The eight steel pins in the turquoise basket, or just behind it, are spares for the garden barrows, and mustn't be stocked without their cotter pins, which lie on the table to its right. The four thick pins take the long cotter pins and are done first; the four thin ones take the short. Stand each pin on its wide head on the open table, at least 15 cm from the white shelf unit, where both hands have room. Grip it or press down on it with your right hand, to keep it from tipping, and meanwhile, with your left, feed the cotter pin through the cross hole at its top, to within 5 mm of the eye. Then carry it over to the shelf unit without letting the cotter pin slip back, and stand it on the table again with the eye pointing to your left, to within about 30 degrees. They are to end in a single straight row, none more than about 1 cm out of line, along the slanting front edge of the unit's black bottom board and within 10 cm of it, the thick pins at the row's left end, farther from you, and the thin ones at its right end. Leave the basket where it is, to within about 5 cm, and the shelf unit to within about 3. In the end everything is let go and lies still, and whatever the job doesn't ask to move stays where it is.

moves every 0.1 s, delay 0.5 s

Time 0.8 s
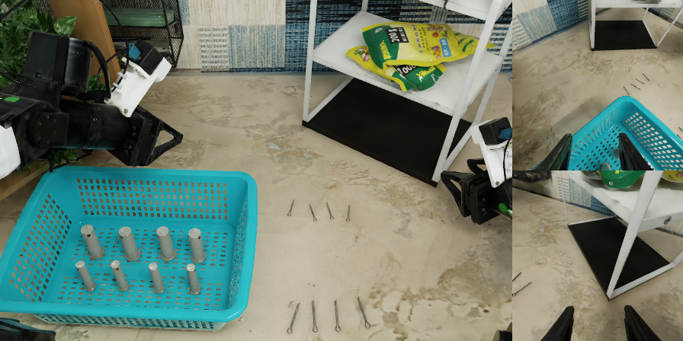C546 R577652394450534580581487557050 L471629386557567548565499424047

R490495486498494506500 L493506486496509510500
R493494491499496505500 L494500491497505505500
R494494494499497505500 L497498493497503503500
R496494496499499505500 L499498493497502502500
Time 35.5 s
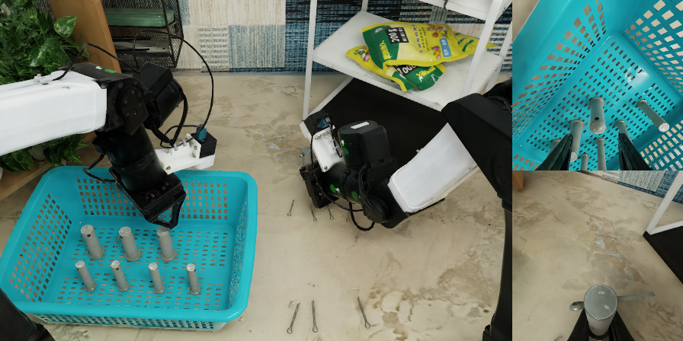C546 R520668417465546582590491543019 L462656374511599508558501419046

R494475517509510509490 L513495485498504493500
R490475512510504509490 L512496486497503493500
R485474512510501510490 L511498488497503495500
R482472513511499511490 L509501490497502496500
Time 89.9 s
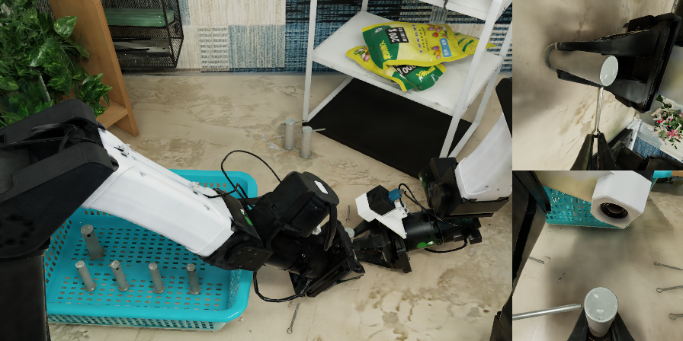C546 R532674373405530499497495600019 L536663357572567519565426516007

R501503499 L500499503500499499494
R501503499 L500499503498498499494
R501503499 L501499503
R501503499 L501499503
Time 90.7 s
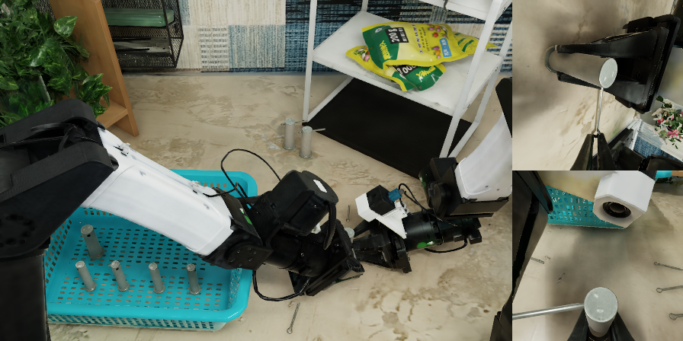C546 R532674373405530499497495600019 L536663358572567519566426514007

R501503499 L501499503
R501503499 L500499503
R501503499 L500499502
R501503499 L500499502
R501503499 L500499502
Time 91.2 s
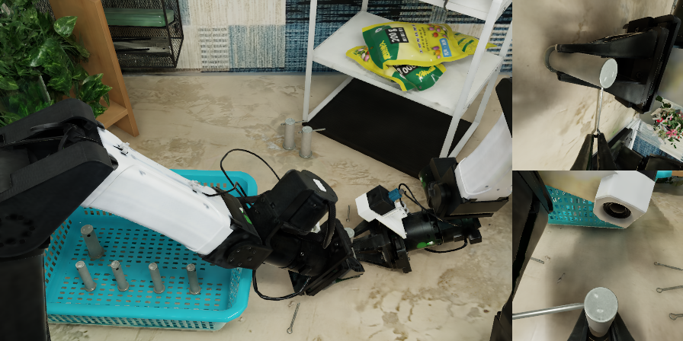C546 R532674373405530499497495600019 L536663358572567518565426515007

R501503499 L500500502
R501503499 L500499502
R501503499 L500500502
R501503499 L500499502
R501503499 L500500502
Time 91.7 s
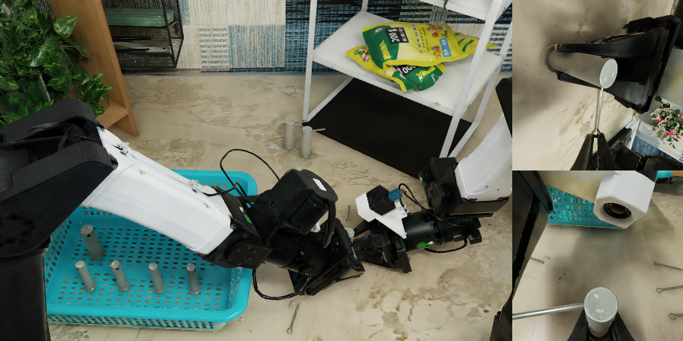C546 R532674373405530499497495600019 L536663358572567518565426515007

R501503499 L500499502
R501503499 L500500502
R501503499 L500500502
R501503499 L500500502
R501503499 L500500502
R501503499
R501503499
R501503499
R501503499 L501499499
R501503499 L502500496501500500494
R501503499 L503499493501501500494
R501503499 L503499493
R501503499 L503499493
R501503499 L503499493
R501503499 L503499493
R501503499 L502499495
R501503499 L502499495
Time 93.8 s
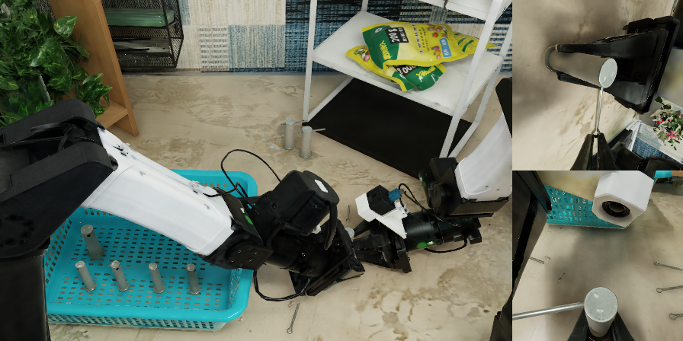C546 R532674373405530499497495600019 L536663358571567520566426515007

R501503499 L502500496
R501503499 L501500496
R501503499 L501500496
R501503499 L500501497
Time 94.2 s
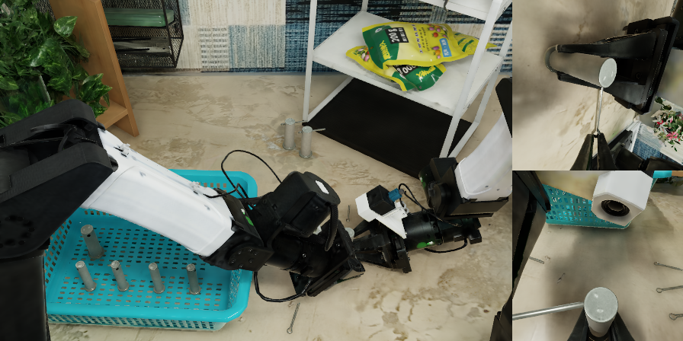C546 R532674373405530499497495600019 L537663357572567520565426515007

R501503499 L500500498
R501503499
R501503499
R501503499
R501503499
R501503499
R501503499 L499501500
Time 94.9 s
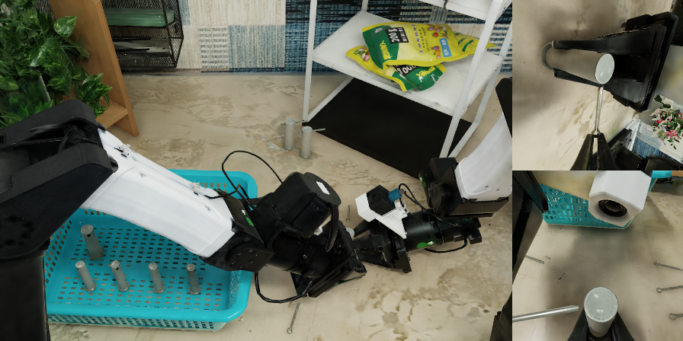C546 R532674373405530499497495600019 L537663357572567519565426515007

R501503499 L499502500
R501503499
R501503499
R501503499
R501503499
R501503499
R501503499
R501503499
R501503499
R501503499
R501503499
R501503499
R501503499
R501503499
R501503499 L500501501
R501503499 L501501501
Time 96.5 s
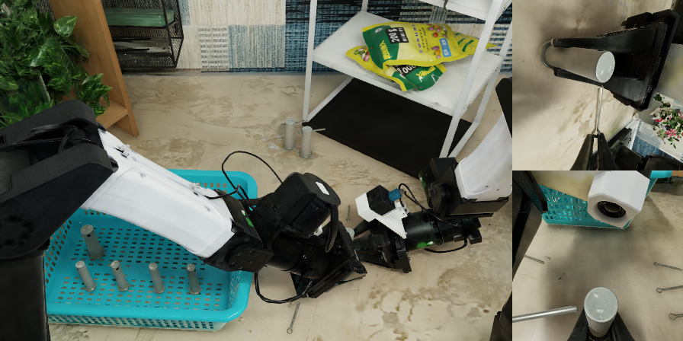C546 R532674373405530499497495600019 L537663357572567519565426515007

R501503499
R501503499
R501503499
R501503499
R501503499
R501503499
R501503499
R501503499
R501503499 L501500501497498499494
R501503499 L500500502494495498494
R501503499 L500500503498498499494
R501503499 L500500504502501500494
R501503499 L500500503506505501494
R501503499 L500501503509507502494
R501503499 L499501503504503501494
R501503499 L499501503498498500494
R501503499 L498502503493494499494
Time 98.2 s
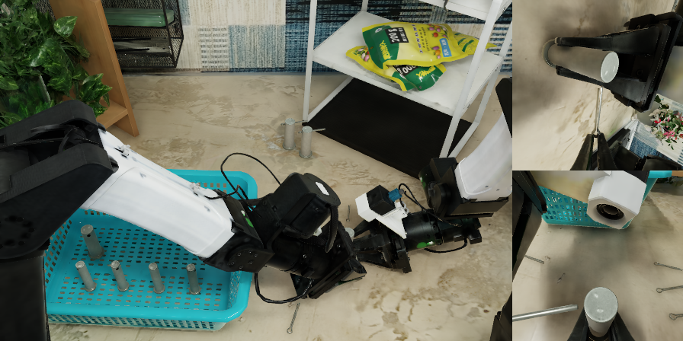C546 R532674373405530499497495600019 L537663357572567519564426517007

R501503499 L498502503490491498494
R501503499 L498502503495496499494
R501503499 L499502503501501501494
R501503499 L498502503506505502494
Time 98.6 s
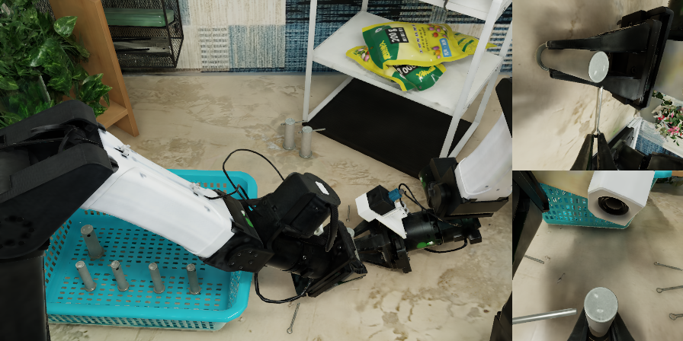C546 R532674373405530499497495600019 L537663357572566519565425511007

R501503499 L499502503508507503494
R501503499 L499502503503503502494
R501503499 L498502503498498500494
R501503499 L499502503497497500494
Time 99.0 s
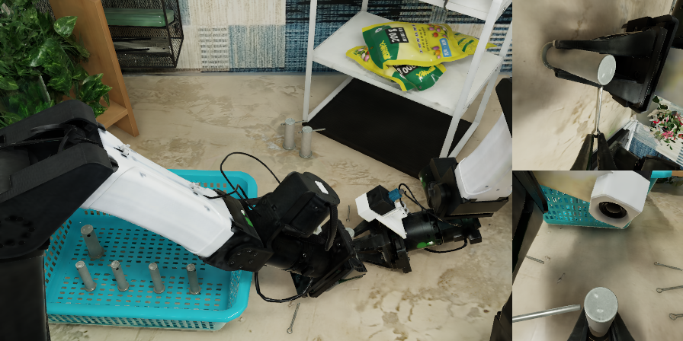C546 R532674373405530499497495600019 L537663357572566519564425517007

R501503499 L499502503497497500494
R501503499 L499501503498498500494
R501503499 L499502503
R501503500 L499502503
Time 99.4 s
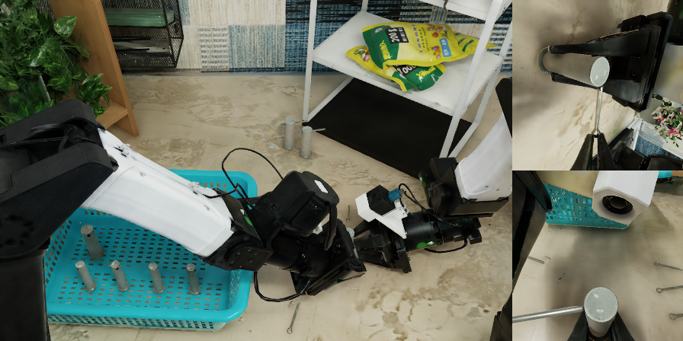C546 R532674373405530499497495600019 L537663358572566520565425511007

R501503499 L499502503
R501503499 L499501502
R501503499 L499501502
R501503499
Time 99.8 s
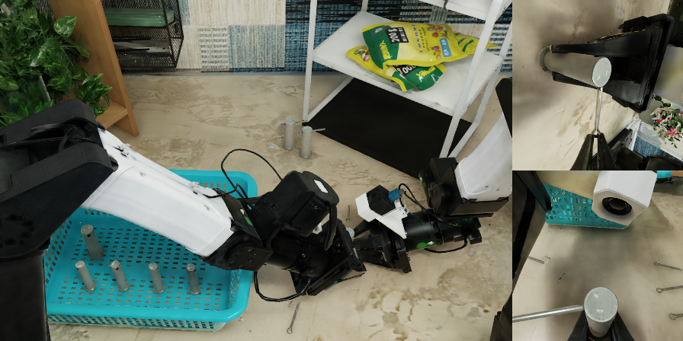C546 R532674373405530499497495600019 L537663358572566520565425513007

R501503499
R501503499
R501503499 L498499501498503500494
R501503499 L497498503496506499494
R501503499 L496498507496506499494
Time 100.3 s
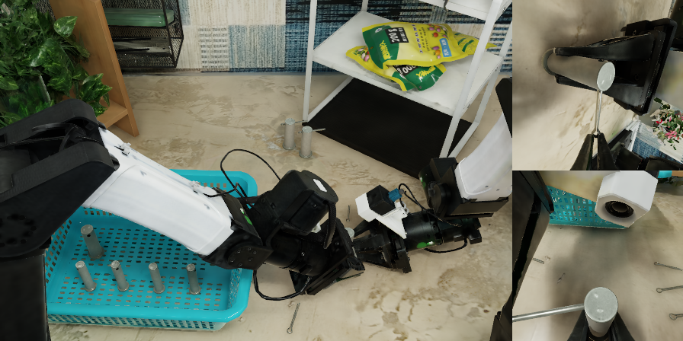C546 R532674373405530499497495600019 L536663358572566520565425514007

R501503499 L496500508498505500494
R501503499 L497501508499504501494
R501503499 L497502510500504501494
R501503500 L498502510500504501495
R501503499 L498502508500504501494
R501503500 L499502504500504501494
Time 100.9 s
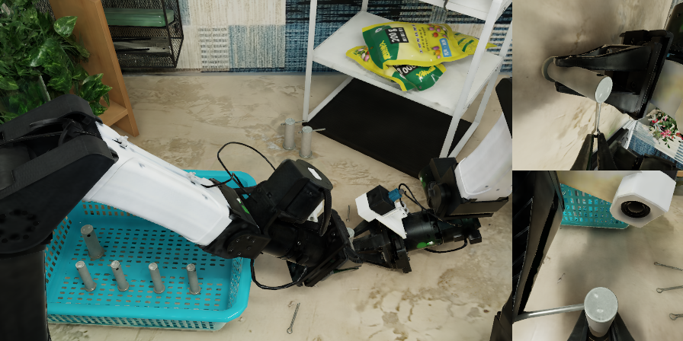C546 R532674373405530499497495600019 L536662361573566516564425516007

R501502499 L499501503501503501494
R501502499 L499502504501503500494
R501502499 L499502506
R501502499 L499502505
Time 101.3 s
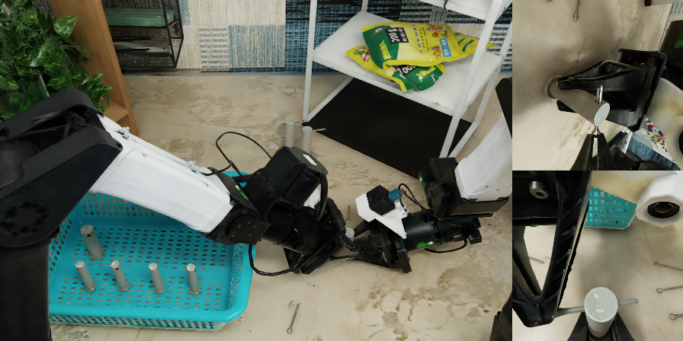C546 R532674373405530499497495600019 L535662367573566515564425517007

R501502499 L500502503
R501502499
R501502499
R501502500 L500502501
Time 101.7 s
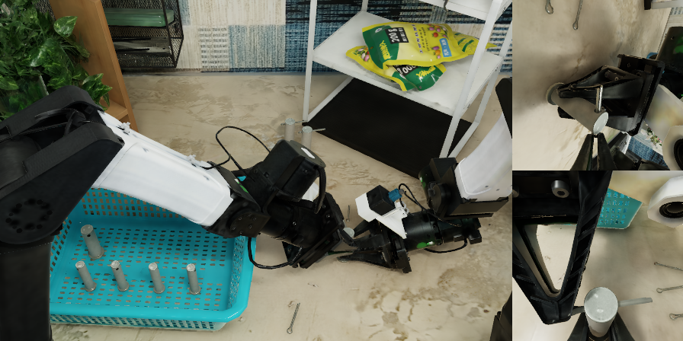C546 R532674373405530499497495600019 L535662368573566514564425516007

R501502499 L500502501
R501502499 L500502501
R501502499 L500502501
R501502499
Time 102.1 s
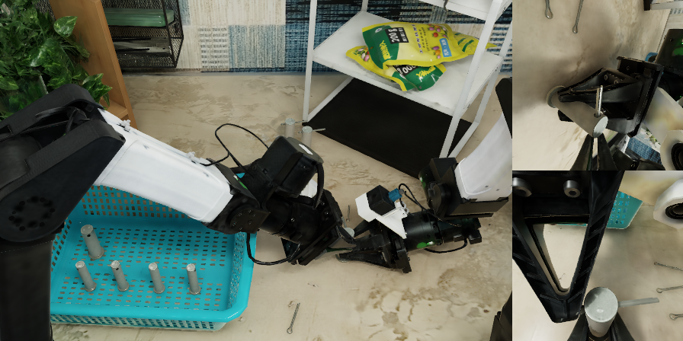C546 R532674373405530499497495600019 L535662369574566513564425516007

R501502499
R501500499 L501501500500500501522
R501498499 L501501500500500501523
R501497499 L500501499500500501517
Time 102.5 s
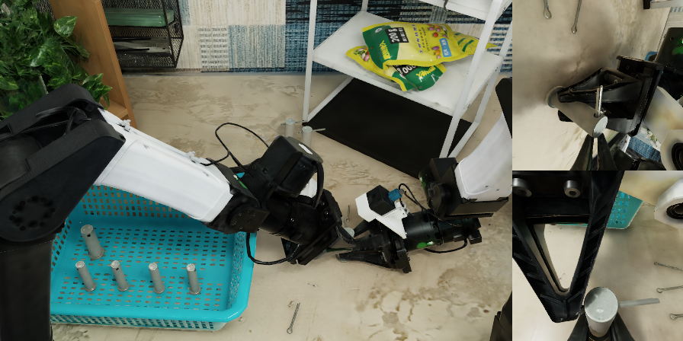C546 R532674373405530499497495600019 L535662369574566513564425515007

R501496499 L499500497
R501496499 L498499497
R501496500 L498498497
R501496500 L495496496
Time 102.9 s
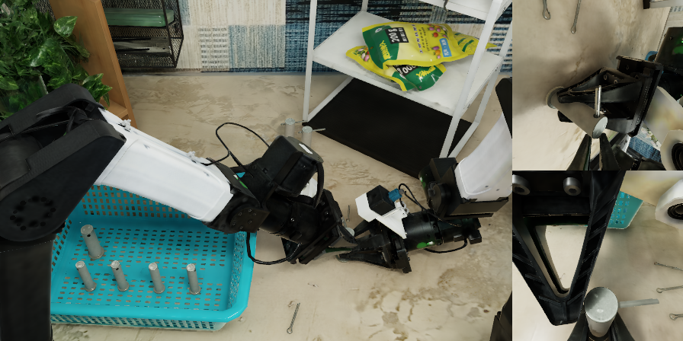C546 R532674373405530499497495600019 L535663369574566513564425515019

R501496500 L493494495
R501496500 L489488489
R501496501 L485482483
R501490501 L480467481501500503518
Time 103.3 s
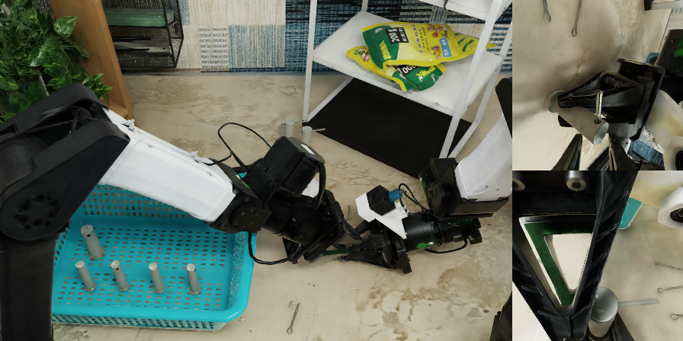C546 R532674373405530499497496600019 L535663369574566513565425515028

R501484501 L478454481502500506518
R500475505500503499490 L472445485503500511510
R499466510501506500490 L466441491503500515500
R496462524502516503490 L450457496503500519500
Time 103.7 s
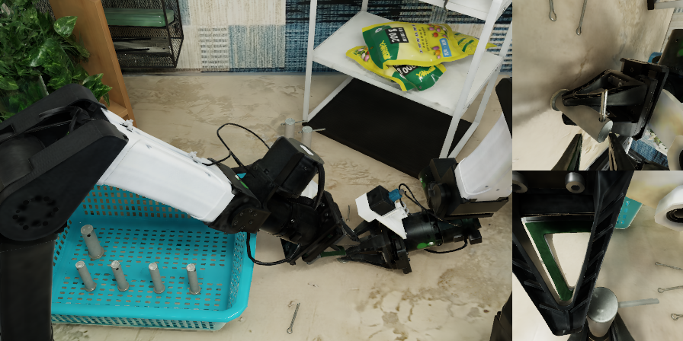C546 R532674373405530499497496600019 L533663368573568513566426515028

R492460537504524505490 L434479496502500522500
R490462551505532507490 L416506496501499526500
R489460564508537508490 L410519497501499527500
R490455573511540508490 L409523495502500526500
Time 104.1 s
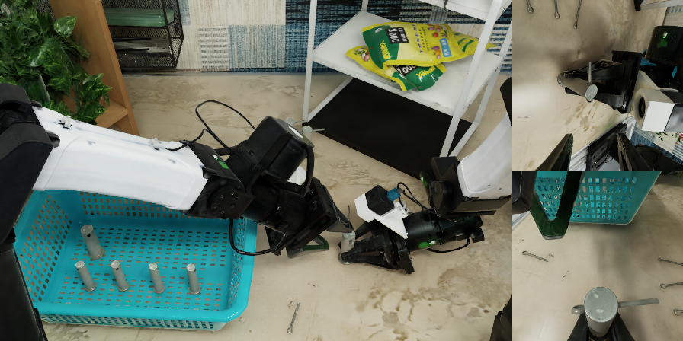C546 R534674372407536500499499600019 L527646366569571516570430513045

R490449576514541508490 L409523493502501525500
R491445578517542509490 L411521494502502524500
R492445576518542509490 L413518495502503523500
R494447574517543509490 L414518495502503523500
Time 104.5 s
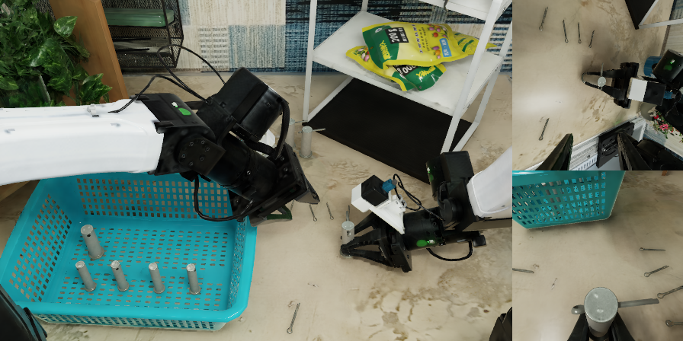C546 R534673377412543522526505596019 L508640369554581522581442511045

R496450574516544508490 L415519494502504523500
R496450577517544508490 L416519493502504523500
R497447578518545508490 L417518494502504523500
R498446574519544509490 L421517494502505522500
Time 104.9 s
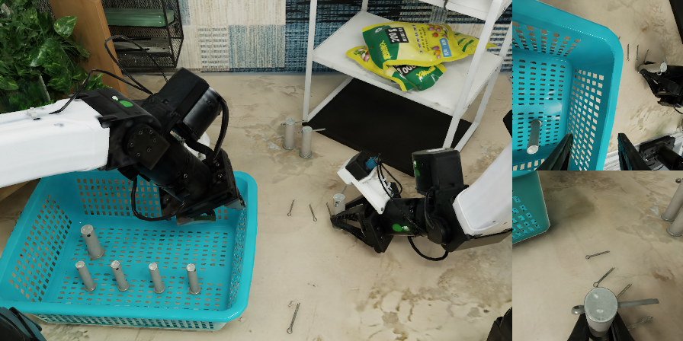C546 R533672390427547550557502582019 L485645371537589526590459512045

R499447570518543509490 L424515495502505521500
R500452556516536510490 L441512494502506517500
R502456544514529510490 L457509495502506514500
R502460530512519510490 L479505496502507509500
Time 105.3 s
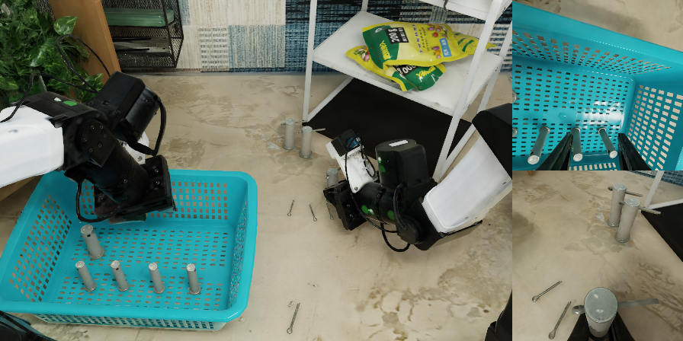C546 R532671404456549575584494554019 L459650375518594530597478512045

R499461522512511510490 L491502498501505505500
R494461518512505510490 L497501497501503502500
R490460518512502511490 L498501497
R488460518512500511490 L498501497
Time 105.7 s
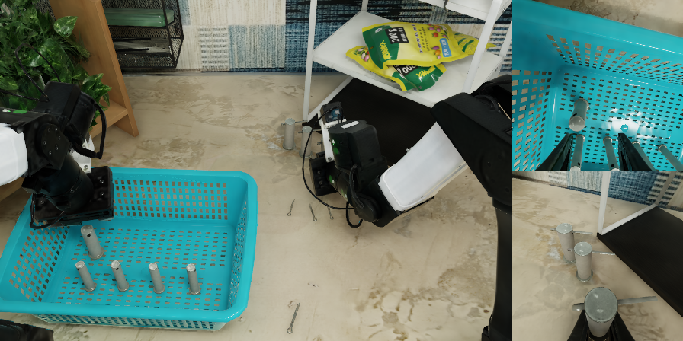C546 R531668420491544590598488516019 L434654375498595532599497513045

R487459518513500511490 L498501496
R487461516512500510490 L498501496
R490467512511499509490 L499501497
R493473508509499507490
